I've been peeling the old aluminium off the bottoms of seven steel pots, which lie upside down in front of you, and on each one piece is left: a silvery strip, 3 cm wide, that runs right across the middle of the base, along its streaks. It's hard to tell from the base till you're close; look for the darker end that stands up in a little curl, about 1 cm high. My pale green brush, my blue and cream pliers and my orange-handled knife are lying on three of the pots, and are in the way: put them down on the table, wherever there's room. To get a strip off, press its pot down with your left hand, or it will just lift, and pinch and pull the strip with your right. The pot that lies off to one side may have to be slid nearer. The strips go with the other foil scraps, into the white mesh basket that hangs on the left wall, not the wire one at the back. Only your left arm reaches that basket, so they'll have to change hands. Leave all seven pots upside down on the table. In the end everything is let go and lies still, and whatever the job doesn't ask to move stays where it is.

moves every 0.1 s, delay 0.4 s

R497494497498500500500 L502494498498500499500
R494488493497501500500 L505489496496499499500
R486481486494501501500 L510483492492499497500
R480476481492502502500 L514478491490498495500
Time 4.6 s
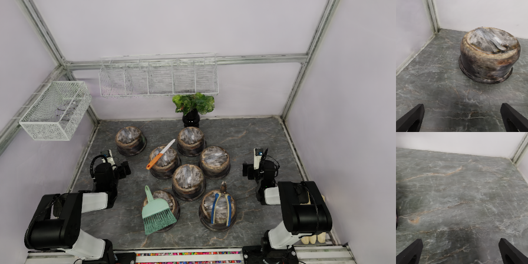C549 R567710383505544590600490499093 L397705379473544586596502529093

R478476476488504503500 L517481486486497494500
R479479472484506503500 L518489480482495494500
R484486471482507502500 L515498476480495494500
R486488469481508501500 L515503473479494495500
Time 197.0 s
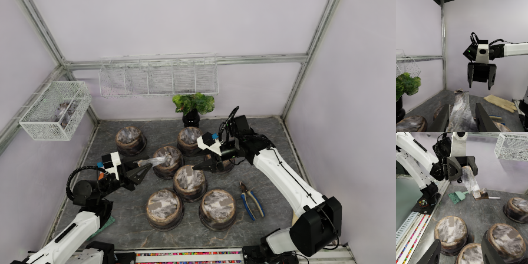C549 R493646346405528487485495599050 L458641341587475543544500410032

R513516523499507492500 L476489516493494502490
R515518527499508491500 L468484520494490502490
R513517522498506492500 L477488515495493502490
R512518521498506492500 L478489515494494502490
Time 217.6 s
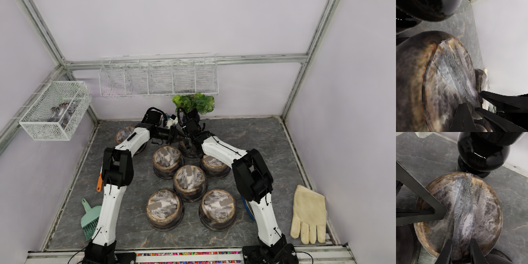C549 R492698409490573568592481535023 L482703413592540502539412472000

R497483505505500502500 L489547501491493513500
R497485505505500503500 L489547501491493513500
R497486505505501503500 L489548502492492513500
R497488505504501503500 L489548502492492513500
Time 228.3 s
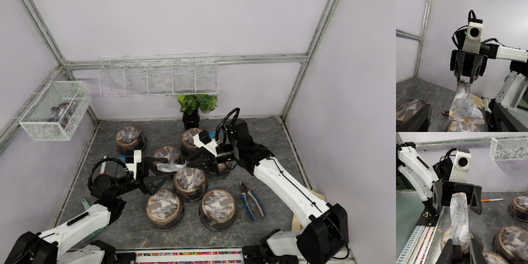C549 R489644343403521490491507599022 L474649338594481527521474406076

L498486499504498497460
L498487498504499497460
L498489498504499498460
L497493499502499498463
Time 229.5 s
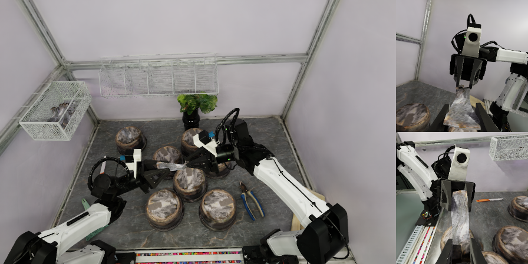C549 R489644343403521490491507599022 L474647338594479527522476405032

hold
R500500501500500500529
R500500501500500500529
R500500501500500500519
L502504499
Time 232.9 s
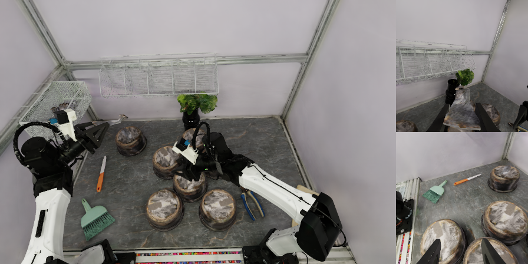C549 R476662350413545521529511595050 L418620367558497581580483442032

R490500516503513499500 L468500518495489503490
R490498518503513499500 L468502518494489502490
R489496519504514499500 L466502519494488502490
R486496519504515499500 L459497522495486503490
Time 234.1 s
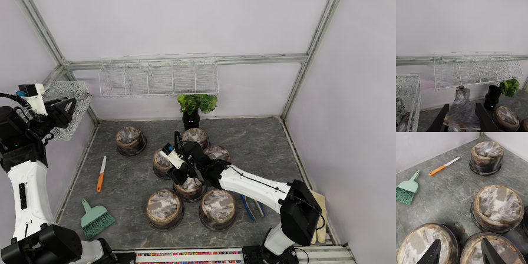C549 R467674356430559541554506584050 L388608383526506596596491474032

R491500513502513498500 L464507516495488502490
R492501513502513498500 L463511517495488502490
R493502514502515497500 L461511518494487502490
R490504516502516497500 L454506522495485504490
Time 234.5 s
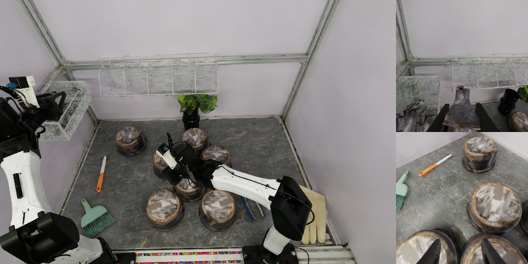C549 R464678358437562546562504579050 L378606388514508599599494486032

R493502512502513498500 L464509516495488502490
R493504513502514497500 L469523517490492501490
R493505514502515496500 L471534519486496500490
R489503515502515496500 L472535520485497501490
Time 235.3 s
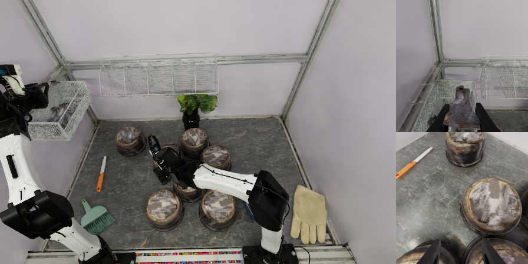C549 R458685363453568556575498566050 L359607399495516599600500505032

R500501508503510498500 L494536504487501499490
R502497506503508499500 L496532502488501499490
R502495505504506500500 L496529502490500499490
R501494505504505500500 L496527503491500499490
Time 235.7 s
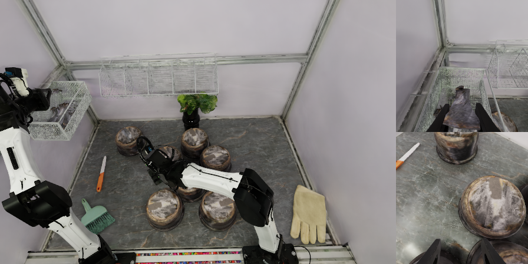C549 R454689365463572559581494558050 L355618403495531595600500506032

R500494505504504501500 L497527503491501498490
R499494504504504501500 L497527504491501498490
R499494504503503501500 L498526504492501498490
R498495503502502501500 L498526504492501498490
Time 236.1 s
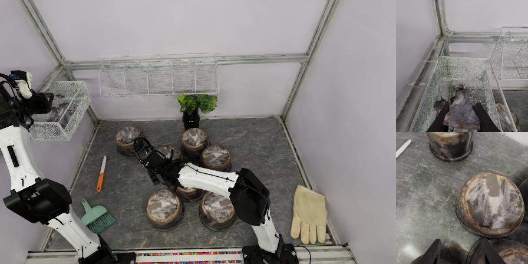C549 R455690365466572560583493556050 L354622402494538592600501506032

R498496503 L499521504494501499490
R499499502 L499519504495501499490
L499516504496501499490
L499516504496501498515
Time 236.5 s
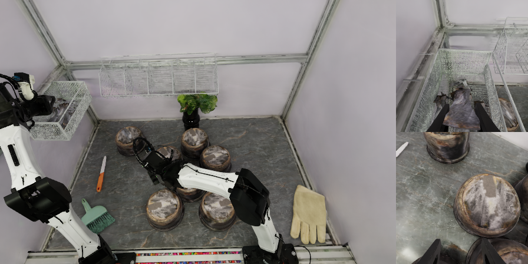C549 R455688366468571563584491553050 L354626402494542590600501506032

L500516504496501498515
L500515504496501498514
L500514504497501498500
L499511502
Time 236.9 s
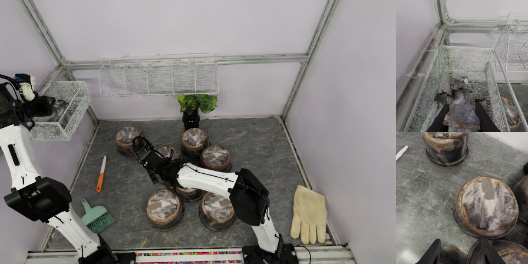C549 R455688366468570563585491552050 L353627402494543590600501506032

L500505501
L501504500
L501503500
L501503500
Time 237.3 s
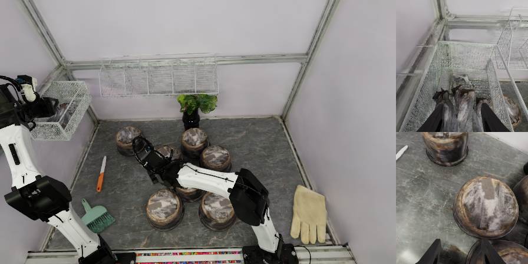C549 R455688366468570563585491552050 L353630403495546589600500506046

hold
hold
hold
hold
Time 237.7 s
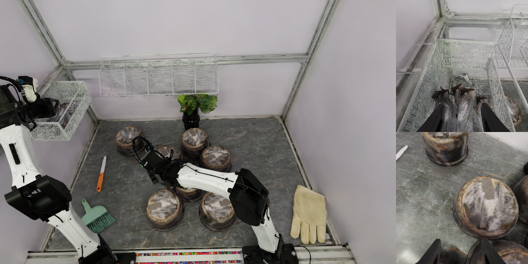C549 R455688366468570563585491552050 L353631403495546589600500506046

hold
L504479499508501501500
L506460498516501501500
L520458491515500501500
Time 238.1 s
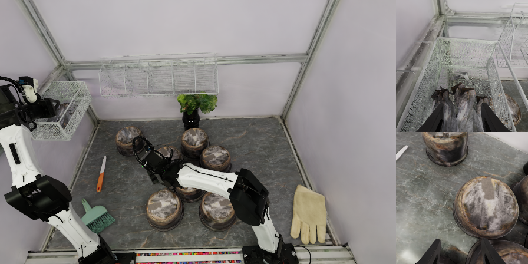C549 R455688366468570563585491552050 L353631403495547588600499506046

L534453483513498502500
L539453478510498503500
L542458478508497504500
L538471478504495503500
L536486478500494501500
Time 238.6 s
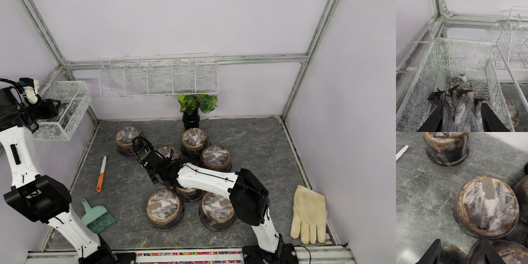C549 R455688366468571563585492553050 L356631402497543590600496505046

L523490484500494501500
L523493482499493501500
L526496480497492500500
L530497478496492500500
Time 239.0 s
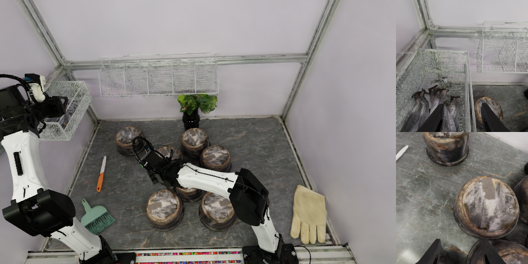C549 R455688366468571563585492553050 L371622397497539592600499503046

L532504483497493500540
L526514488496492500540
L514517492497491500528
L506519502498491500508
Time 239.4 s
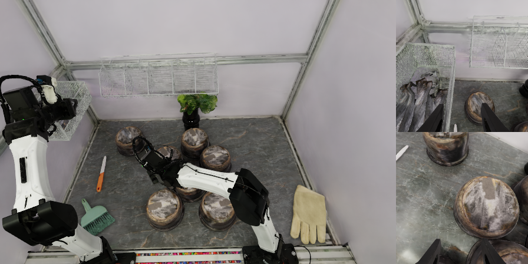C549 R455688366468571563585492553050 L382624393496543590600499505046

L500520507500491501500
L501521510501492501500
L500508508504493501500
L500507510505494501500
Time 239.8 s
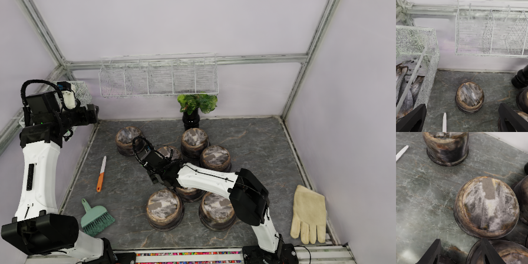C549 R455688366468570563585492553050 L392633391495551586600499506092

L500509513505493501500
L502520515503493501500
L501513513503494501500
L499516515502494501500
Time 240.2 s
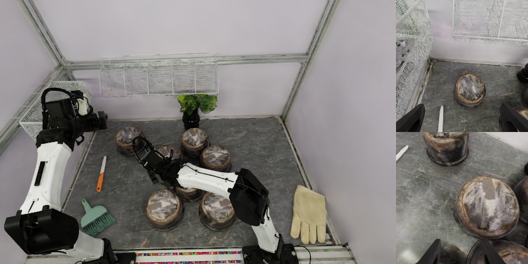C549 R455688366468570563585492553050 L394644394492556583599499510092

L499520518502494501500
L502529519500494501500
L501522516501494500500
L500521516501494500500
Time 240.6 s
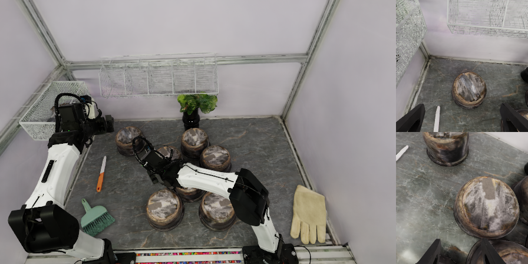C549 R455688366468570563585492553050 L396652397490557581599500512092

L499520517502493501500
L502526520501494501500
L501522516501494500500
L500524516501494500500
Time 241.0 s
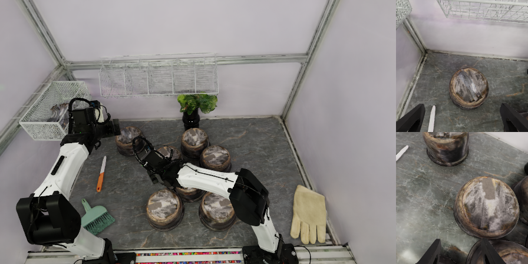C549 R455688366468570563585492553050 L399664401489561578599500514092

L500523516501494500500
L502525519501494501500
L502522516501494501500
L500520513501494501500
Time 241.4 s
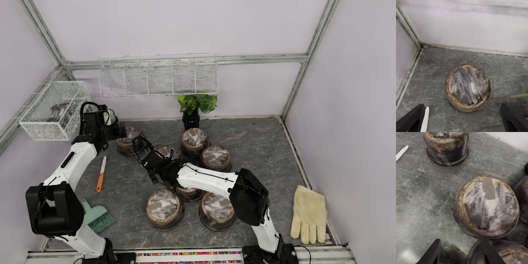C549 R455688366468570563585492553050 L401674405488564576599501516092

L498514512502494500500
L498511512502494500500
L498510511502495500500
L499509510502496501500
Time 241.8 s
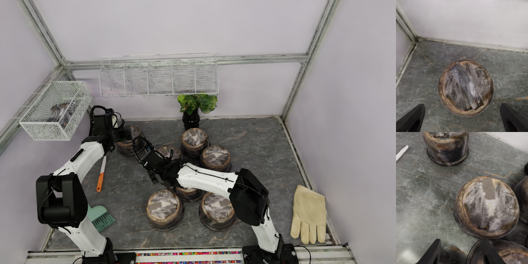C549 R455688366468570563585492553050 L403683408486566574599501517092

L498505509502496501500
L498504508502496501500
L498504507502496501500
L498504507502496501500
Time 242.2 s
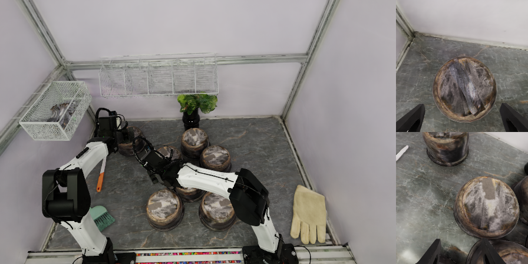C549 R455688366468570563585492553050 L404689411485568572598501519092

L498504508502495501500
L497502507502496501500
L497500505502496501500
L496496505503496501500
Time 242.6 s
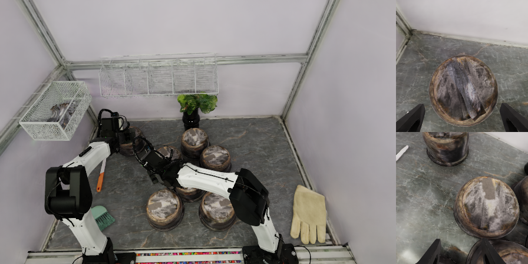C549 R455688366468570563585492553050 L404692412485568572598501519092

L496494505503496501500
L496495504503496501500
L496495504503496501500
L497496504502497500500
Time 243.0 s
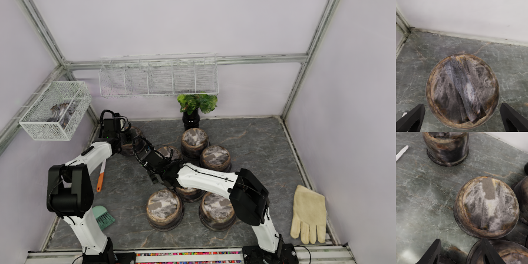C549 R455688366468570563585492553050 L404694412485569571598502520092

L498497503
L499498502
L499497502
L500496502
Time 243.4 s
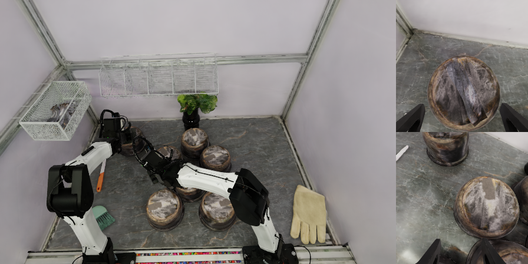C549 R455688366468570563585492553050 L404693413482567572598502522092

L500496502
L500496502
L500497501
hold
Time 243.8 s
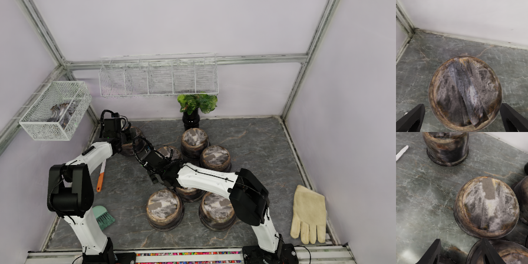C549 R455688366468570563585492553050 L403694413482567572597502523092

hold
hold
L499504511
L497507522499501500500
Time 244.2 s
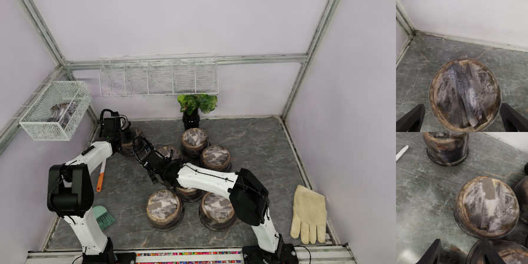C549 R455688366468570563585492553050 L403692414482567572597501523092

L495511531
L495514531496502500500
L496515529495502500500
L494514528495502500500
L492515527495502500500
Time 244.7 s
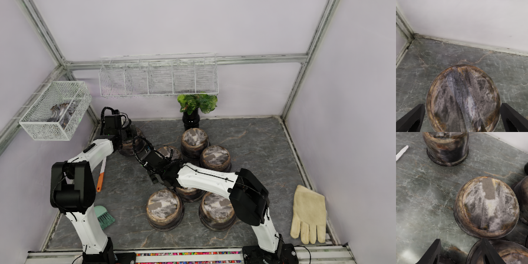C549 R455688366468570563585492553050 L403693421482565573597501523092

L491518526494502500500
L491522523491502499500
L492526518488502499500
L493530512486502498500
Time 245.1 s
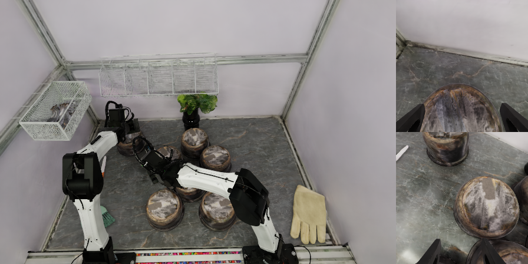C549 R455688366468570563585492553050 L403695431483566573597501522092

L494534507484502498500
L495537500483501498500
L495539496483501498500
L496534490486501498500
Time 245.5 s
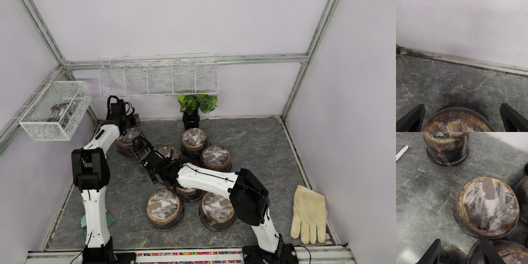C549 R455688366468570563585492553050 L401698442483568571598501522092

L496527488489501498500
L498521477486501498500
L501518468483501497500
L503519457477501496500
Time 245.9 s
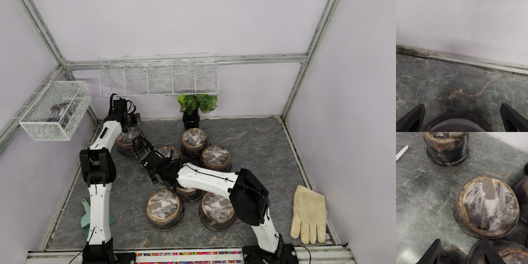C549 R455688366468570563585492553050 L400706447485575564598502521092

L506523446472500495500
L507523437469500494500
L509524433468500494500
L510522431467499493500
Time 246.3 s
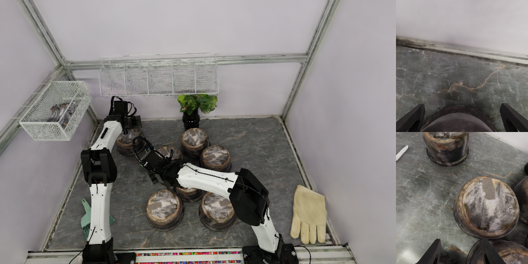C549 R455688366468570563585492553050 L401708444486579560598502520092

L511520430467499493500
L510519430468499494500
L510518430469500494500
L510516428469500494500
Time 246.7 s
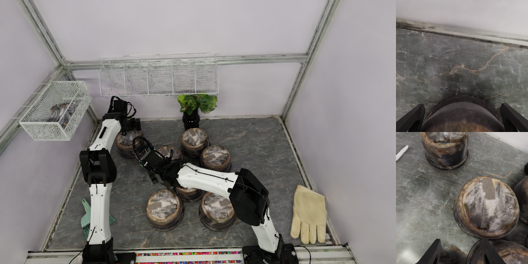C549 R455688366468570563585492553050 L402709435488588547598503520092

L510516427469500494500
L510514427469500494500
L511513427469500495500
L511512427470500495500
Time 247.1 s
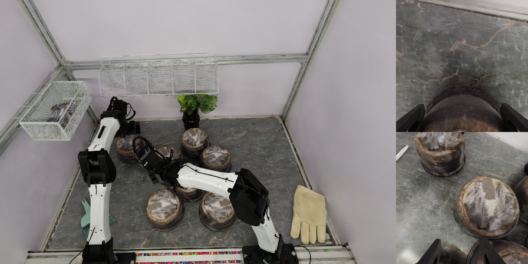C549 R455688366468570563585492553050 L403709426490594534598503520092

L512511426470500495500
L512511424473500496500
L513511424476500496500
L513511425479500497500
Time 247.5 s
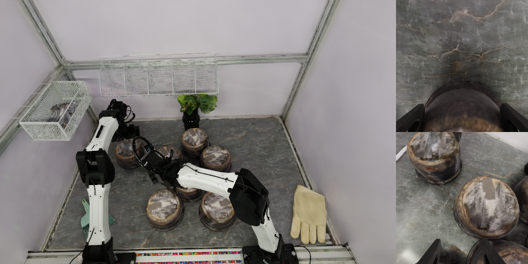C549 R455688366468570563585492553050 L404709416493597522598502520093

L513511430482501497500
L512511436485501497500
L512511436486501498500
L512511436486500498500
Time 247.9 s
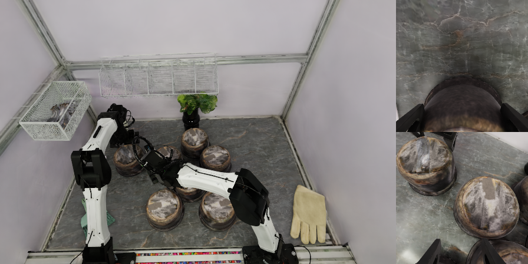C549 R455688366468570563585492553050 L406710405495599512598503520093

L512510436486500498500
L511510436486500498500
L510510436486500498500
L510510436486501498500
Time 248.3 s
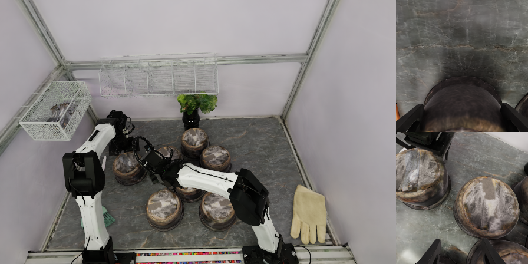C549 R455688366468570563585492553050 L409710393495599511598503520093

L510510435486501498500
L511511434486501499500
L511511433486500499500
L509511438485500499500
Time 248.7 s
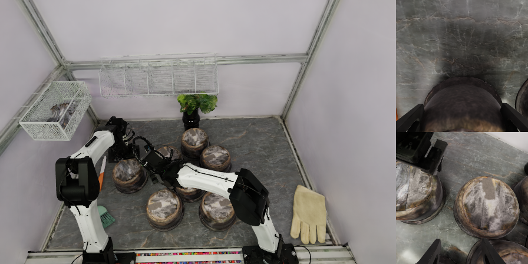C549 R455688366468570563585492553050 L411710383495599511598502520093

L507510444485500499500
L504510454486500499500
L503510458486500499500
L502505473491500499500
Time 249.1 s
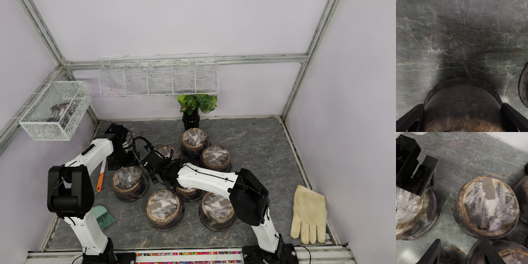C549 R455688366468570563585492553050 L413710374496599511598502520093

L500501487496500500500
L500487487496500500500
L500473488495500500500
L500460488495500499500
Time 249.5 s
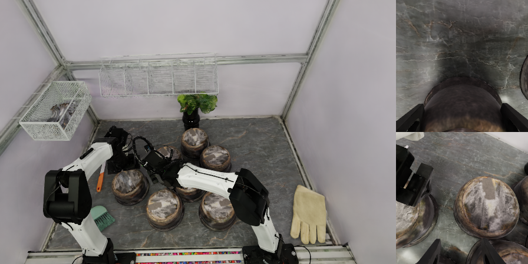C549 R455688366468570563585492553050 L414710371496599511598502520093

L500454488495500499500
L500471477495507496500
L499488467495514493500
R491501495500499500500 L500500461496520490500
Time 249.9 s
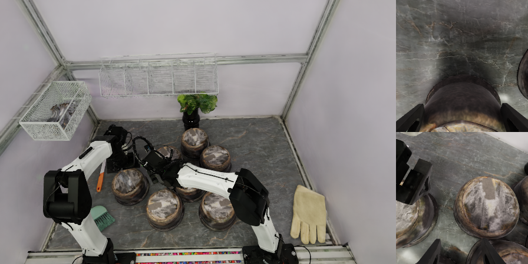C549 R455688366468570563585492553050 L414704373496599512598502520093

R483503490500497500500 L498502462498522489500
R475504486500496500500 L500501467501524488500
R470504482500495500500 L503500472503526487500
R469503481501494500500 L505500473504527487460
